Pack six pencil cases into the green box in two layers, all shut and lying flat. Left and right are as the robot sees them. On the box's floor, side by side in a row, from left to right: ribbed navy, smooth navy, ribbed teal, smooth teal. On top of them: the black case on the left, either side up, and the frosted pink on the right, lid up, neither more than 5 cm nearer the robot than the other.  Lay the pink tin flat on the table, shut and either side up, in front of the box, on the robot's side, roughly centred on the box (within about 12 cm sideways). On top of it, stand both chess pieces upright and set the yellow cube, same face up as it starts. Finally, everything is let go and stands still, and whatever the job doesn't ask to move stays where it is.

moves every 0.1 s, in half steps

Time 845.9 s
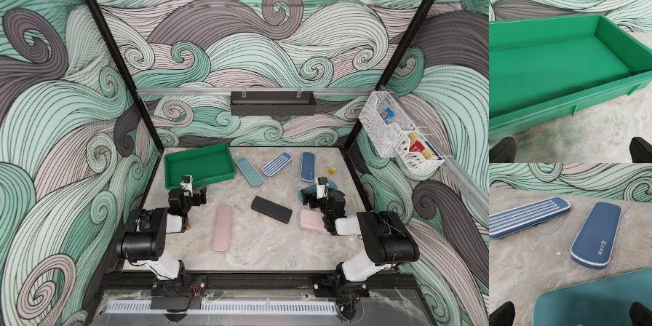C549 R585702381486539591599498516093 L443700384511536592599494490094

R506490489491500498500 L521480509497504500500
R513482480484500498500 L543462516496510502500
R513474480482500496500 L547450521496510502500
R516464480480498497500 L559446528498514503500
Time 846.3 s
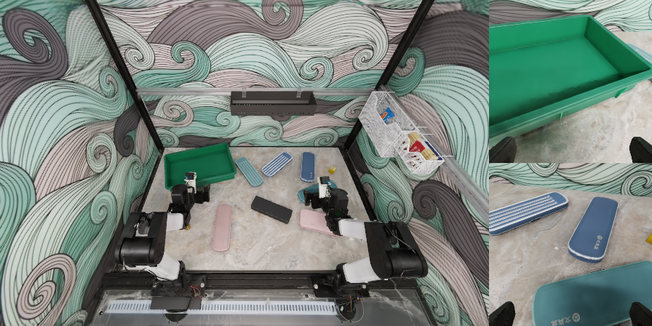C549 R587699379487545589599499515093 L449695386515538591599495486094

R515472471470496497500 L565464528492514504500
R516478460462496496500 L576480529488518506500
R510488465470496497500 L555486520490512503500
R508494461468494495500 L553494523489512504500
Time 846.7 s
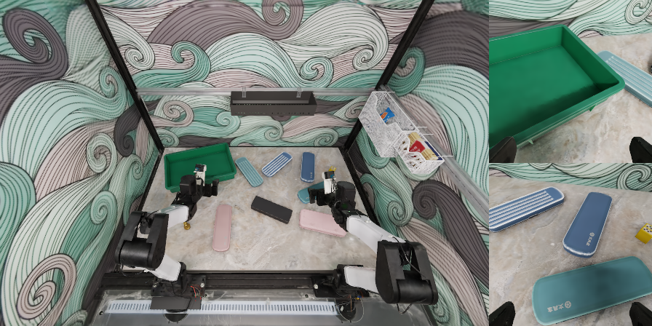C549 R590692376488553584599499515093 L459690390523540589597495477094

R510498455462494496500 L560502524488512506500
R517480452462494496500 L577498532487516507500
R510474465475494496500 L560494524492514507500
R504480465477494497500 L557494524492512507500
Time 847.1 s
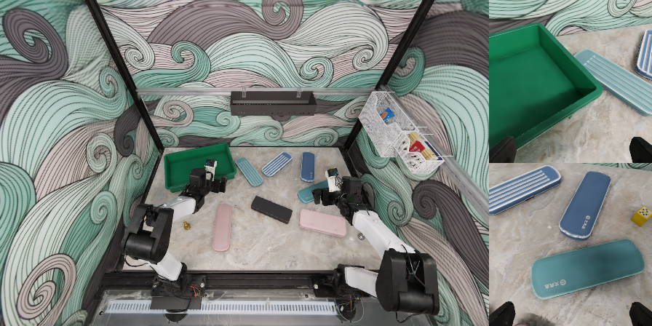C549 R593690372489565575599500515093 L470690394529545584595496469094

R501492463474494497500 L562500525491514508500
R507484465474494497500 L575498533488518509500
R507478475484496498500 L562496525492516507500
R502486481491496498500 L558496523492514507500
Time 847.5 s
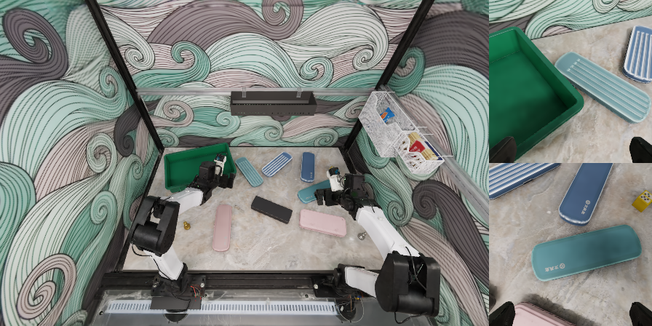C549 R594688368489574566599501516093 L480689398534550580593497463094

R495494486496496499500 L564500522491516508500
R496490492 L581498530490520510500
R495486496 L565498520494516508500
R497486498 L564498519494516508500
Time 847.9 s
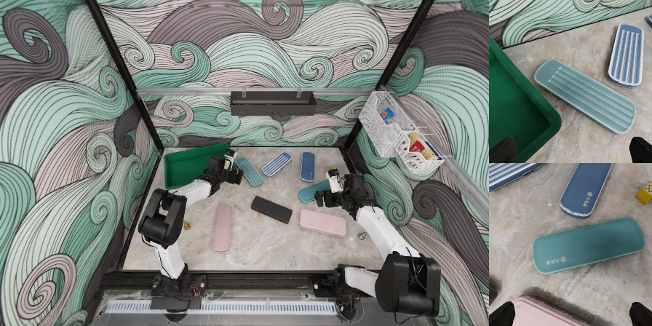C549 R594689366489576564599501516093 L491688402538553575589499455094

R497484500 L565502520490518510500
R499488502 L579498532490520510500
R498492503 L564498519492518507500
R498494503 L566504513491518508500
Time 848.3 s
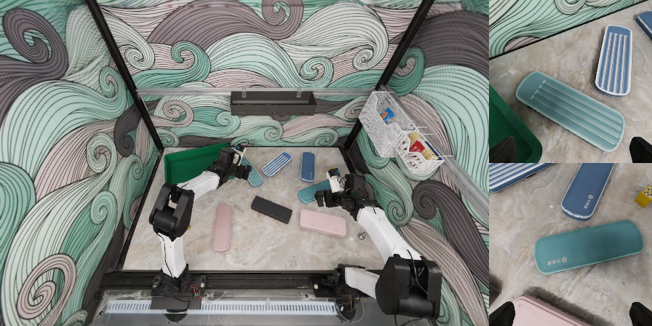C549 R594688366488575565599501517093 L500686407542557571586500449094

R500496503 L569510513490520510500
L583508524490522510500
L591512523490526510500
L592518519489526511500
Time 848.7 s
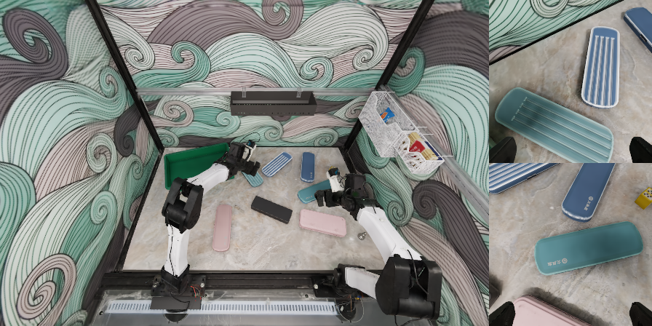C549 R594688366488575565598501517093 L512686413545560566581502442094

L582522516489524511500
L579536513489524511500
L575548511486524512500
L564550509487520510500
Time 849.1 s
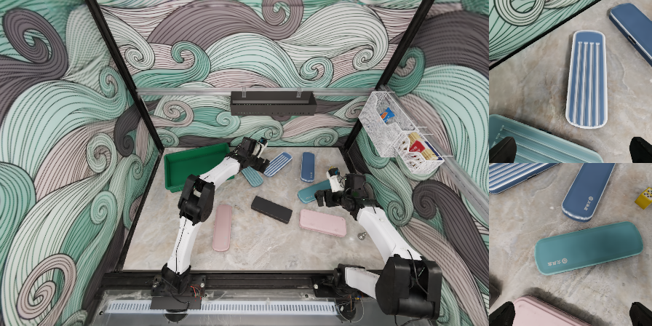C549 R594688366488575565598501517093 L524689418548564560575504434094

L550564501488516509500
L533568493489514507500
L528564494493512505500
L526548500496510502500
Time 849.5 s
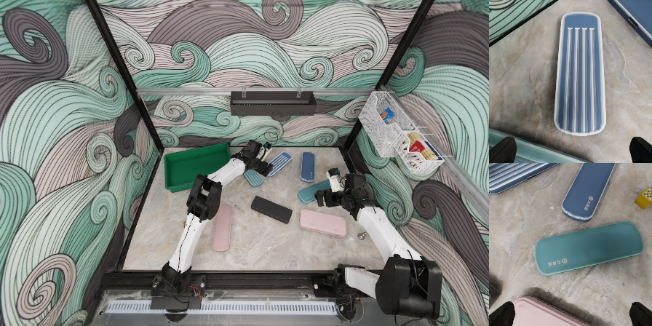C549 R594688366488575565598501517093 L528698418548569554573504431094

L523536500500508500500
L522524502502508497500
L519520502504508495500
L517524501502506497500
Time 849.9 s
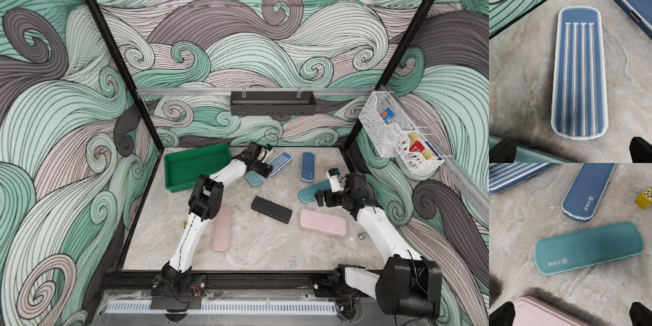C549 R594688366488575565598501517093 L529701418548569554572504431094

L515534497500506497500
L514542495498506499500
L512546494498506499500
L512542494498506499500
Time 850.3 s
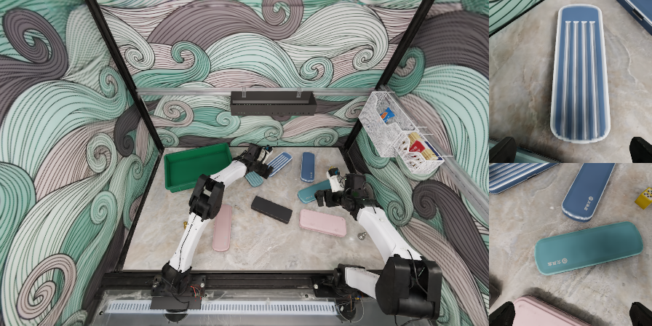C549 R594688366488575565598501517093 L529704419548569554572505430094

L512534494498506499500
L514524495498506499500
L514520495498506499500
L512520494498506499500
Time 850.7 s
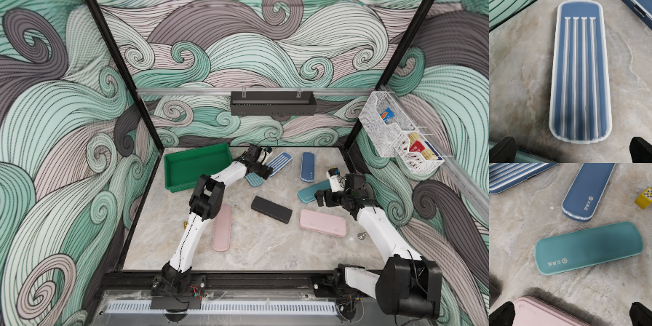C549 R594688366488575565598501517093 L529705419548569554572505430094

L512520494498506499500
L511518496
L508512496
L507504498
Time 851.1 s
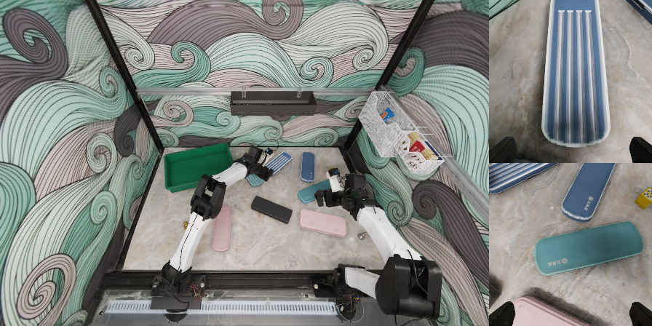C549 R594688366488575565598501517093 L531708418550569552570504429094

L503496500
L502494501
L499496502
L499496502
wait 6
L505504507
L511512511
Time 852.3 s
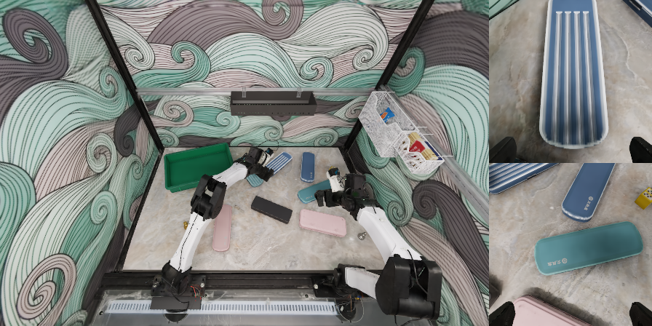C549 R594688366488575565598501517093 L531708418550569552570504428094

L518522519
L523530523
L517526514
L514526511
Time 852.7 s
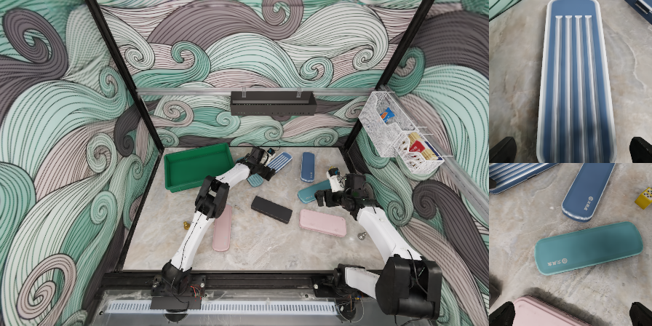C549 R594688366488575565598501517093 L534712421551568553569504428094

L511522509
L513518513
L508518506
L506520502
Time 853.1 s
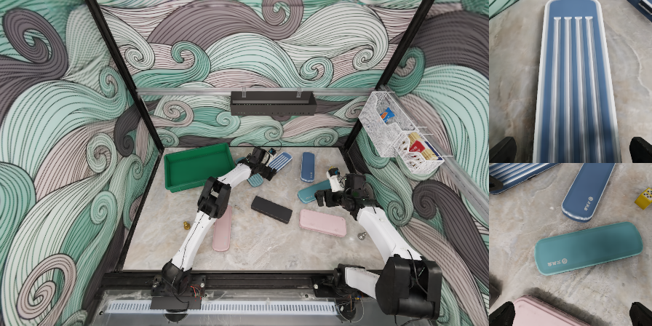C549 R594687366488575565598501517093 L536714423551568553569504428094

L506522502
L506520505
L508522506
L505522504
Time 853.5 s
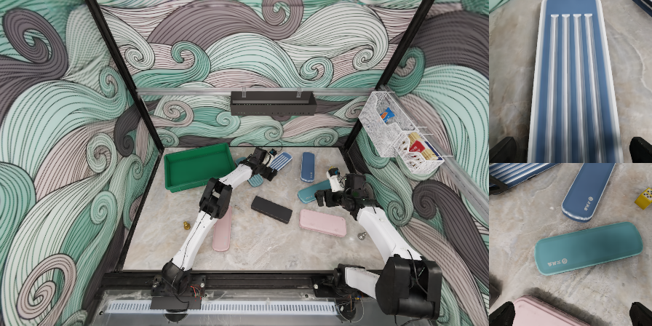C549 R594687366488575565598501517093 L538716424551568553569504428094

L502516501
L498512499496496502500
L497508500
L497506500
L499506502
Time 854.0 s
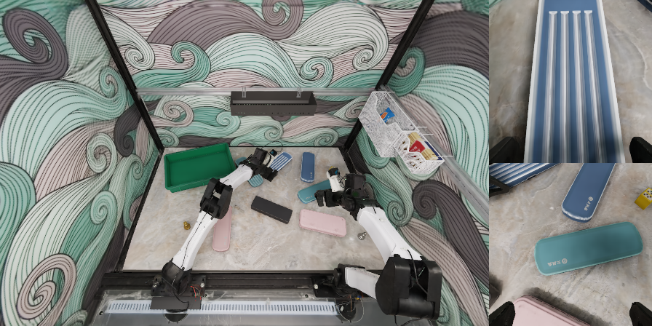C549 R594687366488575565598501517093 L538717424551568552569504428094

L499506502
L497506500
L497506498
L498504499
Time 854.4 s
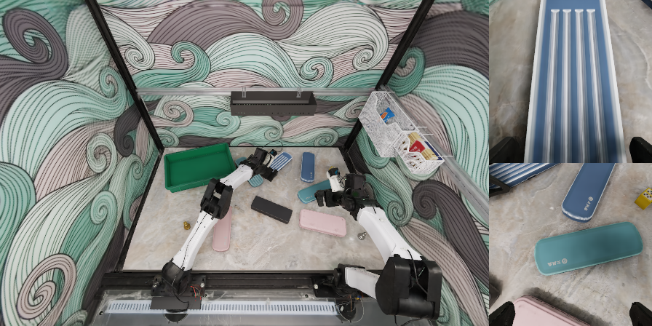C549 R594687366488575565598501517093 L538717424550569552570503428094

L498504499
hold
hold
L500502500500500500460
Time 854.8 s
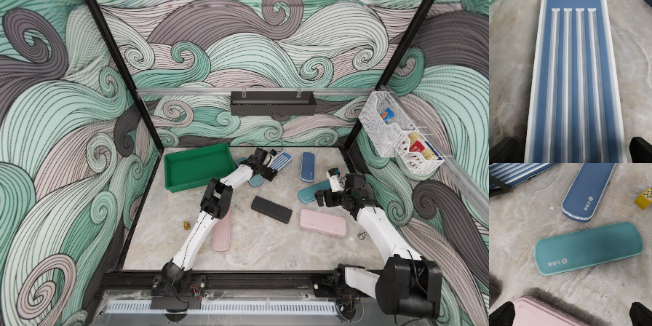C549 R594687366488575565598501517093 L538717424550569553570504429085

L500502500500500500460
L500502500500500500460
L500502500499500502460
L498502499499500502460
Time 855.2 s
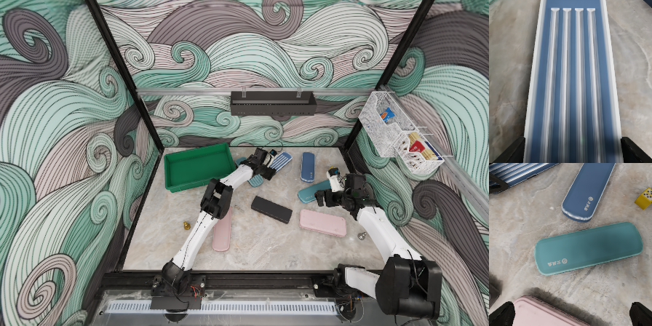C549 R594687366488575565598501517093 L538717424550569553570504429074

L500502500500500500460
L498472499
L498444499
L502412478500494500490
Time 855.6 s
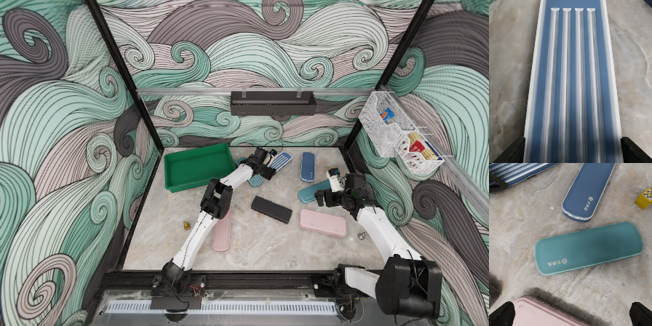C549 R594687366488575565598501517093 L538717424549570552570503429074

L508386458501490498490
L516394434504484498490
L523402419507480495490
L525416426512476491490
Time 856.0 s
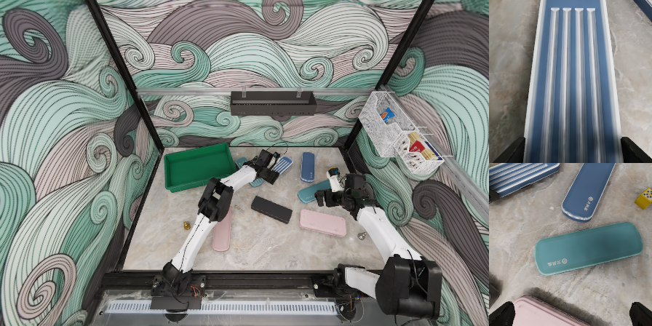C549 R594687366488575565598501517093 L538713413543575550573503432074

L525434438514474488490
L519442449518470486490
L515444458518470486490
L511454460515472487490
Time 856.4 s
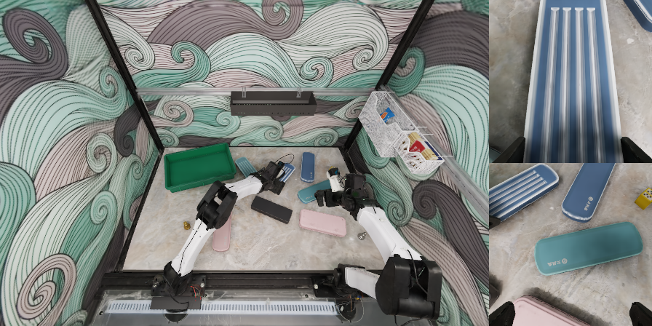C549 R594687366488575565598501517093 L543714398537574556580504441074

L513460464514476488490
L509464469513478487490
L503462480510482490490
L499470492509488492490
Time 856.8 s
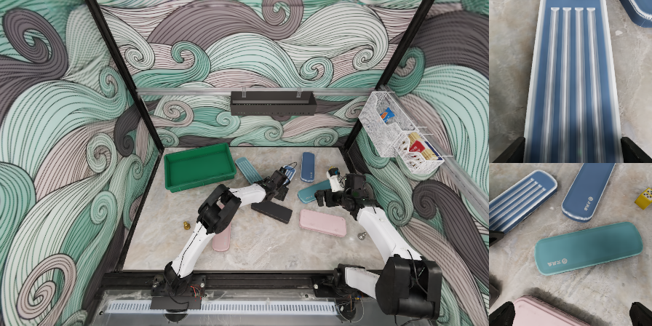C549 R594687366488575565598501517093 L545716392534572561585504448074

L496476502508492493490
L493482505508494493490
L492484507507496495490
L492488507505496497490
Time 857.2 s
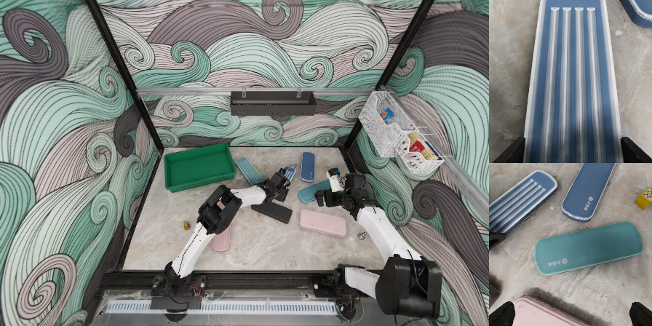C549 R594687366488575565598501517093 L546716392534570562586503449074

L492492507504496498490
L493496505504496498490
L493502505504496498490
L493502505504496498490
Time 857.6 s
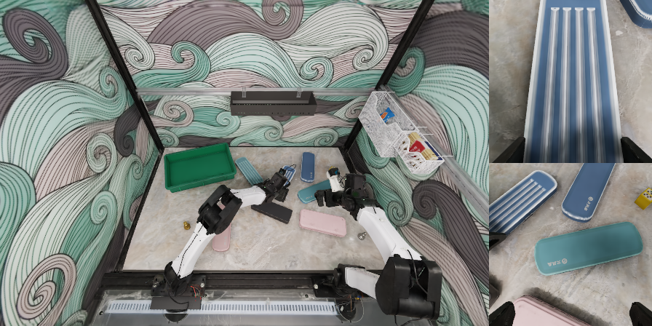C549 R594687366488575565598501517093 L546717392534570563586503449074

L493502505
L493500505
L493500505
L493500505
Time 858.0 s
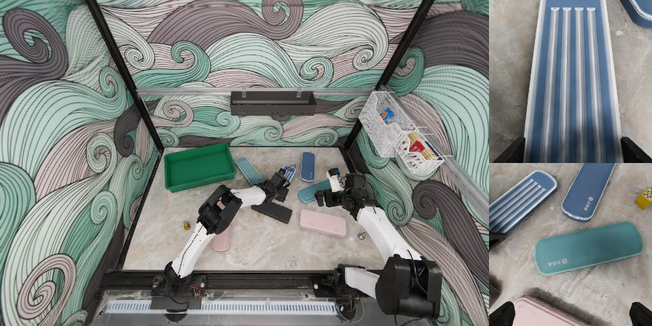C549 R594687366488575565598501517093 L546717392534570563586503449074

L493500505
L493500505
L495498503
L496498502
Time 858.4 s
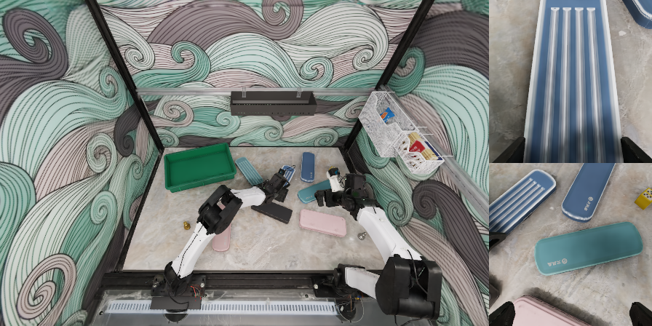C549 R594687366488575565598501517093 L545717392534569564587503450074

L499496502
hold
hold
hold
L500498500500500500520
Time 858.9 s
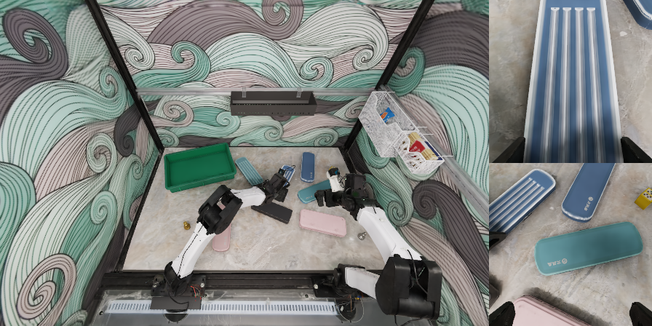C549 R594687366488575565598501517093 L545717392534569564587503451075

L500498500500500500520
L500496500500500500518
hold
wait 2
L501468498
